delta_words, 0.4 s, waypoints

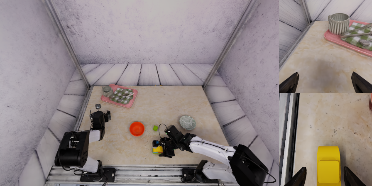R 131 846 229, -55 84 -3, -1 3 100, 59. L -297 799 483, -26 42 87, 97 8 24, 88. Camera 895, 0 76 65, 100 0 0

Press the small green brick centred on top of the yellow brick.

R left 4 up 8 away 4 tipaway 1 tipleft 1 open 1 L right 0 tipaway 0
